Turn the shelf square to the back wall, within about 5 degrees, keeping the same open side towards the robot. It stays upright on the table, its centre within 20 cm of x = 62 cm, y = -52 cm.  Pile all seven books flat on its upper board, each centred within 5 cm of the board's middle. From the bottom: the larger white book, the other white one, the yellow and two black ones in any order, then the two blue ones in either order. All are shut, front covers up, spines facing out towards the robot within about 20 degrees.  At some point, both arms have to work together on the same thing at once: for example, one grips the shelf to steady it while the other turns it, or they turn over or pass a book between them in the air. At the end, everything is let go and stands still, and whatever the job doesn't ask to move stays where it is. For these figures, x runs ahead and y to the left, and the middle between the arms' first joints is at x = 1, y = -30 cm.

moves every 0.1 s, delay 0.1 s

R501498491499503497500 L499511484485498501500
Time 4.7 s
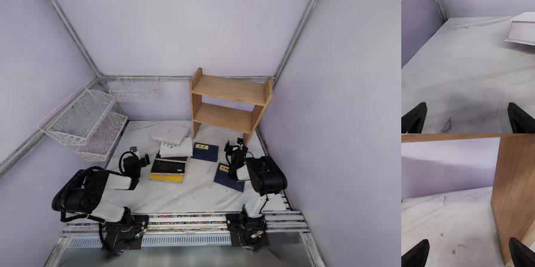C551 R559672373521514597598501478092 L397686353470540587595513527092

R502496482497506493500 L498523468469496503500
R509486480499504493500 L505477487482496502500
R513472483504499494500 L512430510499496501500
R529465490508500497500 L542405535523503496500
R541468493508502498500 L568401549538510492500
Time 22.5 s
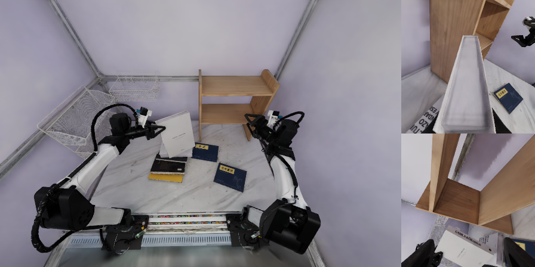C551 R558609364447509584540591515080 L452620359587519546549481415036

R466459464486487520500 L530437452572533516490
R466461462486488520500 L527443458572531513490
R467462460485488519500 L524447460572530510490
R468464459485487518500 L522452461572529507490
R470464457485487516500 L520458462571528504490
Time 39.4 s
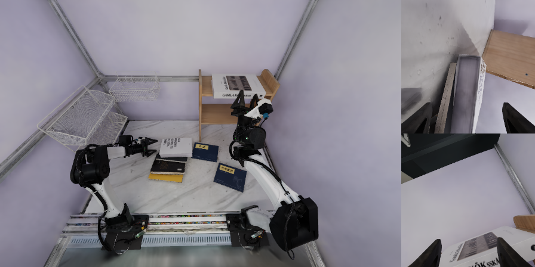C551 R547571362514437576596526505064 L424683371579537548523408532080

R493526520502509468500
R500525534496502486500
R505524547492498498500
R504517550493497502500
R502510546495497503500
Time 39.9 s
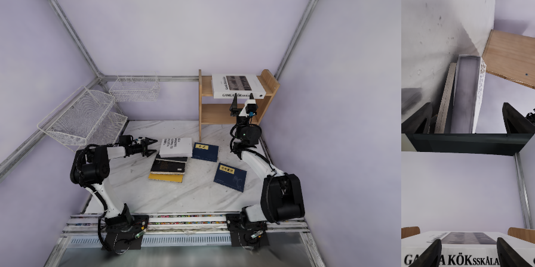C551 R547580375503435576600497494064 L424683371579537548523408532080

R500506538496497502500
R499507537496498501500
R500509534496498500500
R500510531496499500500
R501509519497499500500
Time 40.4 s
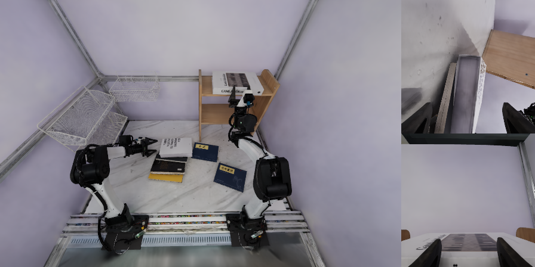C551 R547579389504435576600500495064 L424683371579537548523408532080

R501507509499499500500
R502510488
R502513471
R495538462487496499500
R489552456478492497500
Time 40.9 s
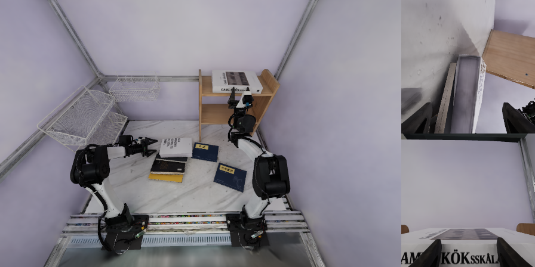C551 R548584389503437578600499495064 L424683371579537548523408532080

R480584453461486497500
R471615455446480498500
R471617459447481500500
R475609464454486501500
R468591494466491501500
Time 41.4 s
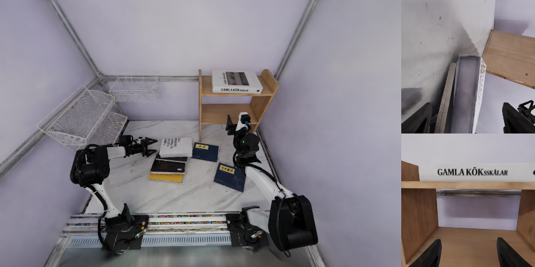C551 R542612369489478597599497510064 L424683371579537548523408532080

R459576521476495501500
R445579540478495499500
R440581545479496497500
R436575535483496497500
R435573527485496496500
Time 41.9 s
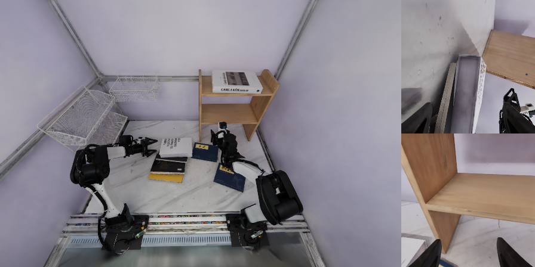C551 R521648379478517596597499523064 L424683371579537548523408532080

R440567517490495498500
R445561512494494499500
R466548506500496502500
R480536504504498504500
R494531500502500503500
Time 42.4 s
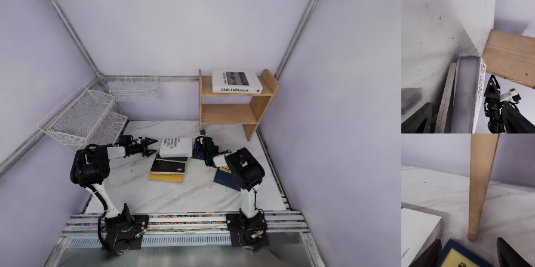C551 R499679384471535589594496532064 L424683371579537548523408532080

R500533497498500501500
R501522495
R501512495
R500503496
R500501496
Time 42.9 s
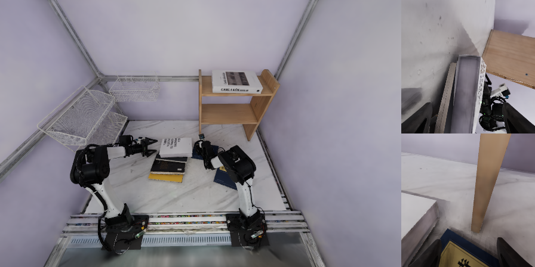C551 R498689384471537588594495533063 L424683371579537548523408532080

R500502496
R500503495
R500504496
R500503497
R499502499
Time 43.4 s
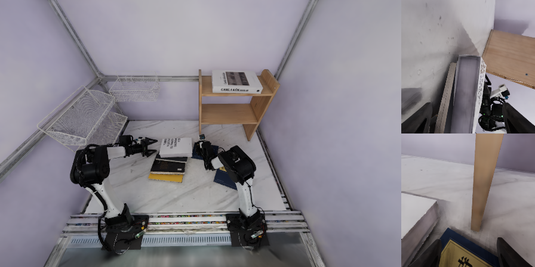C551 R498689384471536589595497532063 L424683371579537548523408532080

R499502499
R499502499
R499502499
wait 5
R501502498498503498500 L503497503501499499500
R502503497497505497500 L507495506503499497500
R496499495497506497500 L511498504502500497500
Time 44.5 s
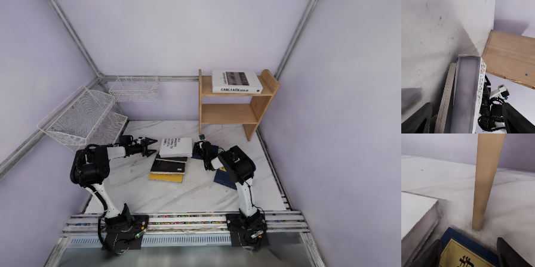C551 R497690383471537589595497532063 L423683371579537549522408533080

R492493496497506497500 L513501502501501497500
R485488498499505498500 L513503499
R481482503501504500500 L510504497499502499500
R479479506503503501500 L506502498
R479482506503503501500 L504500500
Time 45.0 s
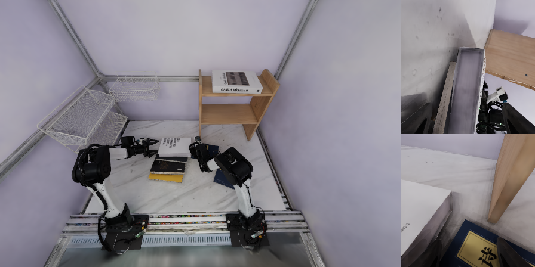C551 R491691380474540588595495531063 L426684371580535549520408533080

R479487505502503501500 L504499500
R478492504 L504499500
R481494503501501500500 L504500500
R483493503501500500500 L504500500
R491493504 L503499500
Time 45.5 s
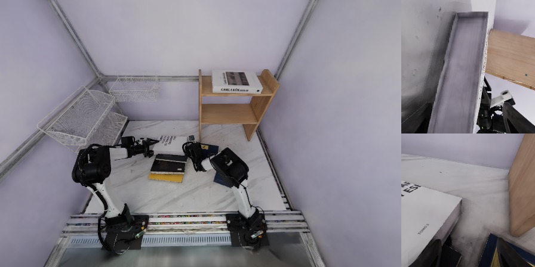C551 R482687380472537589595496531063 L426684371580535549520408533080

R495493505 L503499500
R498494505 L502499500
R499495505
R499496504
R500498502
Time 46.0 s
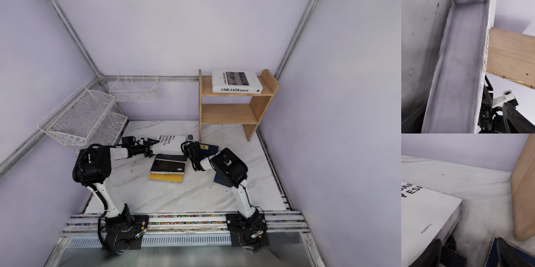C551 R480686381472536589595495531063 L427684371580535548521408533080

hold
hold
hold
hold
R506493496501497501517 L500500500500500500460
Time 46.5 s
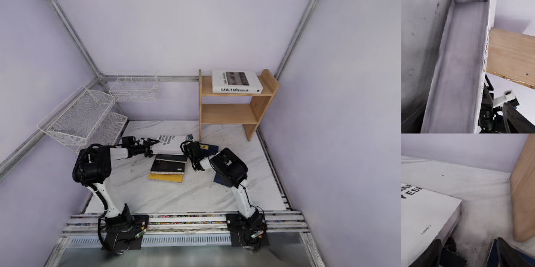C551 R480686381473537589595495531063 L427684371580535548521408533080

R512487491502495502517 L500500499499500500460
R530482480501493502510 L500498498498500499460
R545471473502493502500 L500498497495499500460
R555464471500495505500 L498500494491497502460
R555466471497496508500 L497505491487495503461
